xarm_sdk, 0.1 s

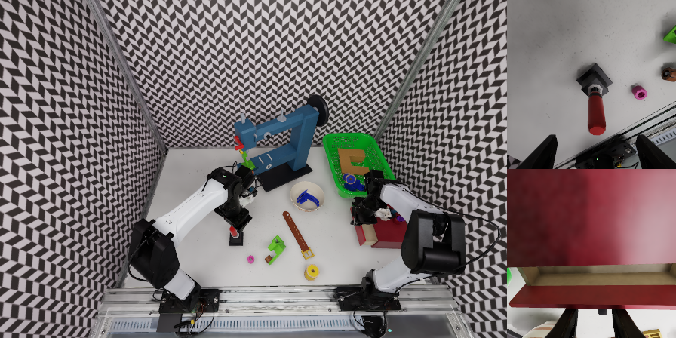R 272 -330 66, 5 7 -100, -99 9 -5, 36. L 225 152 158, -1 1 -100, -65 -76 0, 73. Camera -120 72 884, 63 1 -78, -1 -100 -2
right.set_servo_cartesian([271.8, -329.9, 65.8, -177.3, 4.2, -95.2])
right.set_gripper_position(339)
left.set_servo_cartesian([224.8, 151.7, 157.7, -179.8, 0.6, -40.6])
left.set_gripper_position(686)

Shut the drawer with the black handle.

right.set_servo_cartesian([264.5, -350.1, 55.8, -179.8, 4.0, -93.3])
right.set_gripper_position(341)
left.set_servo_cartesian([220.8, 152.9, 166.7, -179.5, 0.4, -41.3])
left.set_gripper_position(693)
